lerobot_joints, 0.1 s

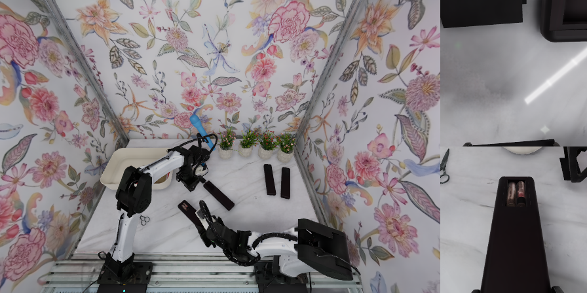R joints 72 78 24 21 22 16, 164 10 96, 59 63 -51, 72 -69 -3, 47. L joints -30 128 106 -69 2 16, 368 92 56, -4 -1 -100, -72 -70 4, 53. Camera -112 -68 870, 68 0 -73, 0 -100 0
{"right_j1.pos": 72.1, "right_j2.pos": 77.6, "right_j3.pos": 23.7, "right_j4.pos": 21.1, "right_j5.pos": 21.5, "right_j6.pos": 15.8, "right_grip.pos": 50, "left_j1.pos": -29.5, "left_j2.pos": 128.1, "left_j3.pos": 105.7, "left_j4.pos": -69.3, "left_j5.pos": 1.8, "left_j6.pos": 16.3, "left_grip.pos": 56}

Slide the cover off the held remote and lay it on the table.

{"right_j1.pos": 71.3, "right_j2.pos": 78.3, "right_j3.pos": 22.9, "right_j4.pos": 19.2, "right_j5.pos": 22.5, "right_j6.pos": 15.7, "right_grip.pos": 2, "left_j1.pos": -29.9, "left_j2.pos": 129.6, "left_j3.pos": 100.0, "left_j4.pos": -61.1, "left_j5.pos": 2.3, "left_j6.pos": 16.0, "left_grip.pos": 51}
